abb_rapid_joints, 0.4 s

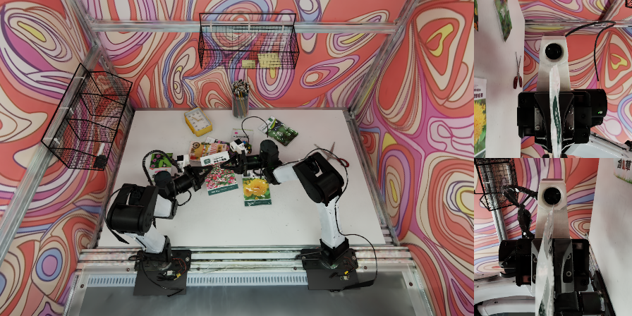R joints 34 122 61 60 -65 90, 312 85 149, -14 99 -1, -2 -1 -100, 5. L joints -7 91 14 77 51 -90, 301 138 149, 54 -84 0, 1 1 100, 5. Camera -192 39 985, 54 -1 -84, -1 -100 0
T_ROB_R: MoveAbsJ [33.9,121.8,60.8,59.8,-65.1,90.3], vmax, fine, tool0;
T_ROB_R: g_MoveTo 4.6;
T_ROB_L: MoveAbsJ [-7.0,91.5,13.7,77.3,51.1,-90.2], vmax, fine, tool0;
T_ROB_L: g_MoveTo 4.8;

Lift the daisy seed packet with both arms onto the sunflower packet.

T_ROB_R: MoveAbsJ [25.4,114.7,47.1,66.6,-66.8,89.9], vmax, fine, tool0;
T_ROB_R: g_MoveTo 0.0;
T_ROB_L: MoveAbsJ [-19.0,99.2,22.7,75.6,44.5,-89.6], vmax, fine, tool0;
T_ROB_L: g_MoveTo 0.0;
